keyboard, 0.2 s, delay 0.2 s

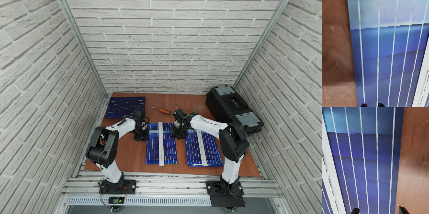R 102 819 408, -31 95 -2, 95 31 2, 39. L -95 835 399, 34 94 -2, 94 -34 4, 12. Camera 878, 0 77 64, 100 0 0

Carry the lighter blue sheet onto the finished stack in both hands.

L> x1
